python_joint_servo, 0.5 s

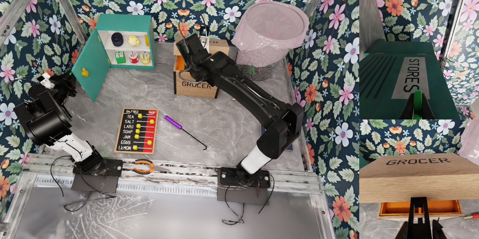R joints 44 90 91 -47 37 35, 366 -87 290, 81 -5 -59, -7 -100 -2, 26. L joints 43 88 24 67 54 -93, 345 437 194, 98 -20 0, 0 1 100, 8. Camera -197 -49 878, 46 3 -89, 7 -100 0
right.servo_j([0.773, 1.577, 1.586, -0.820, 0.638, 0.614])
right.gripper.move(0.026)
left.servo_j([0.752, 1.529, 0.411, 1.169, 0.948, -1.629])
left.gripper.move(0.008)

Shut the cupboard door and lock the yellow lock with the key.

right.servo_j([0.781, 1.609, 1.477, -0.931, 0.500, 0.710])
right.gripper.move(0.023)
left.servo_j([0.752, 1.529, 0.409, 1.172, 0.945, -1.629])
left.gripper.move(0.004)
